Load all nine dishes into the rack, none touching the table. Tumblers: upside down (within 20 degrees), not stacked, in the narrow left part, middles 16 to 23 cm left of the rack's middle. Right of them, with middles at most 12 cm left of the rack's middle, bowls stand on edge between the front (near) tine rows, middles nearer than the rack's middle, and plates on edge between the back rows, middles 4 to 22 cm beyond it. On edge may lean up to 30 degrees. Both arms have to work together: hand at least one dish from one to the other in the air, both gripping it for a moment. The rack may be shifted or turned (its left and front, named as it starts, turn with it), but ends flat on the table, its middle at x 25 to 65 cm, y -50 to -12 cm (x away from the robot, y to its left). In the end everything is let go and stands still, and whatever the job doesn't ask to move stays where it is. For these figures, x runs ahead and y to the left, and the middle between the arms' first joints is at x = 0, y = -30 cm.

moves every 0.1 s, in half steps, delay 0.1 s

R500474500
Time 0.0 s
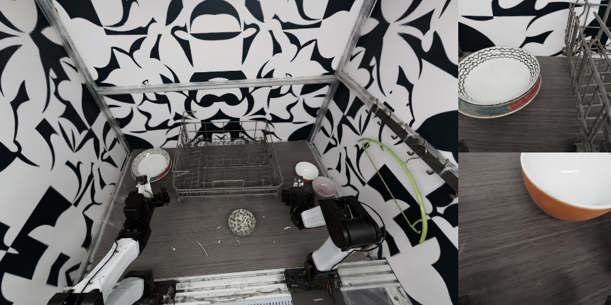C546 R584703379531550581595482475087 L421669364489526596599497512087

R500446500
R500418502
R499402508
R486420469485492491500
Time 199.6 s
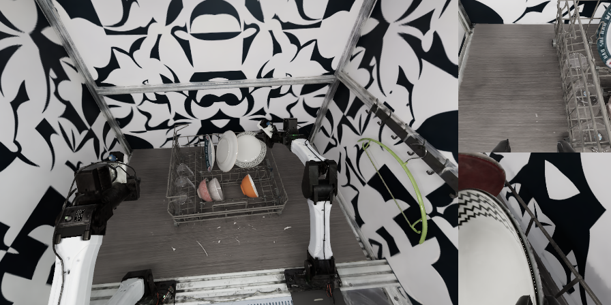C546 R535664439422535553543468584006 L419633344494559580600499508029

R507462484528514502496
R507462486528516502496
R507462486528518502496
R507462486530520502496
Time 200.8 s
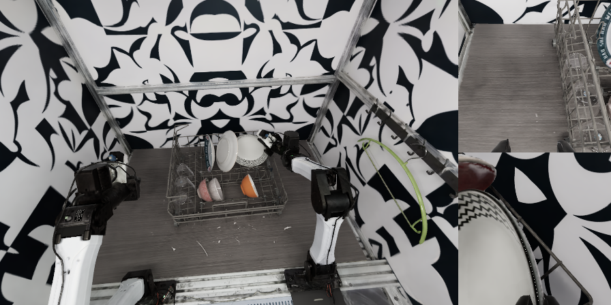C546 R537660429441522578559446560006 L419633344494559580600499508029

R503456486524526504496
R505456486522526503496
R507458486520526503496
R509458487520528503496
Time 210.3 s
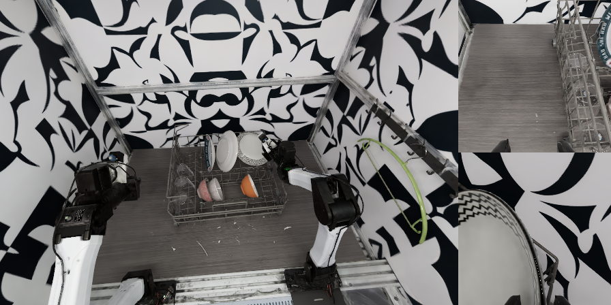C546 R544660425468516593575444535022 L419633344494559580600499508029

hold
R500496502
R500496502
R500496502502500500507
R500494502502500500507
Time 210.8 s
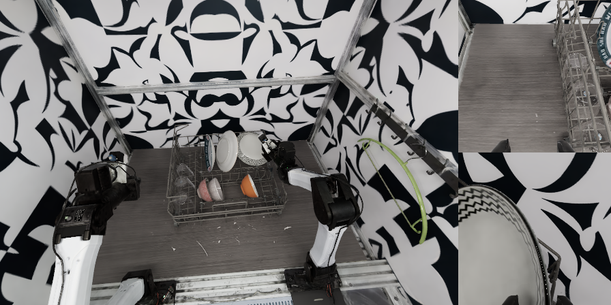C546 R544661425468517593575444535025 L419633344494559580600499508029

R500494500
R500494500
R500494500
R500494500
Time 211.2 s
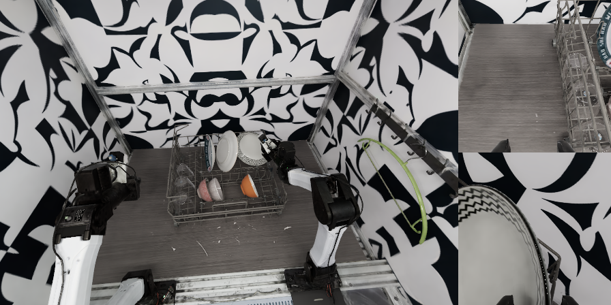C546 R544660425468516593575444535028 L419633344494559580600499508029

R500496500
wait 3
R504494496
R511492491
R515486479
R516482465
R531460450500502502500
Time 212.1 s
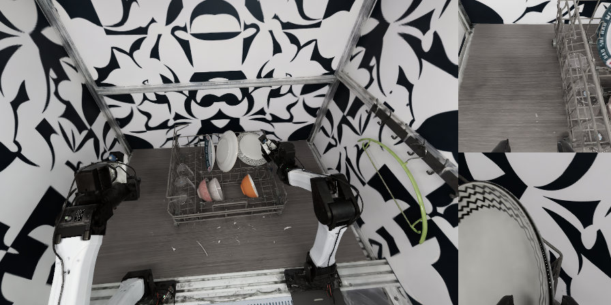C546 R544662423469518593575444536028 L419633344494559580600499508029

R540440439498502504500
R570418435485510511500
R595412434469518520500
R608420419456524527500
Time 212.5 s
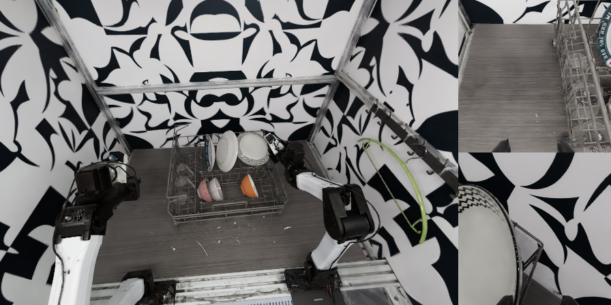C546 R555651415474519595579448532028 L419633344494559580600499508029

R607426403448526531500
R588444376446526534500
R578460357443524536500
R559478338443524538500
